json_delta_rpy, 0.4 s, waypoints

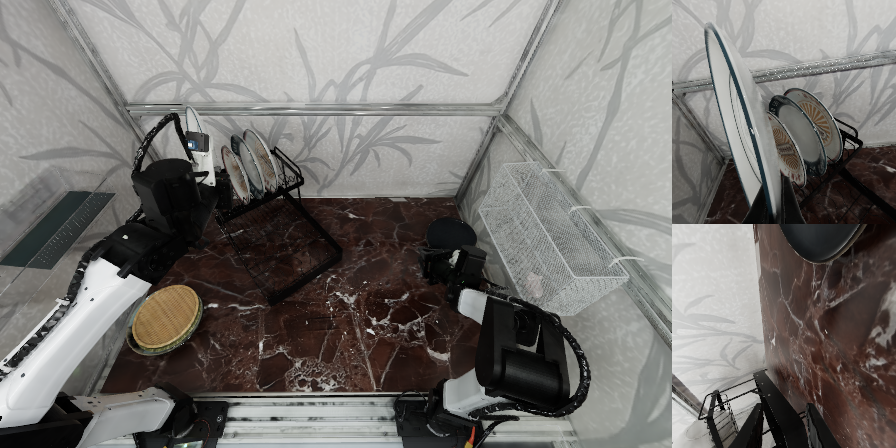R 407 -331 97, 84 32 -44, -45 -5 -89, 30. L 401 195 431, 98 6 -18, 3 -98 -17, 6. Camera -49 -60 795, 64 0 -77, 0 -100 0

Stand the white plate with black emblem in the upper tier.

{"right": {"position": {"x": 9.6, "y": -68.2, "z": -27.3}, "rotation": {"roll": -2.5, "pitch": -2.8, "yaw": -20.2}, "grip": 0.31}, "left": {"position": {"x": 47.2, "y": 9.9, "z": 2.8}, "rotation": {"roll": -10.1, "pitch": 2.3, "yaw": 4.6}, "grip": 0.00}}
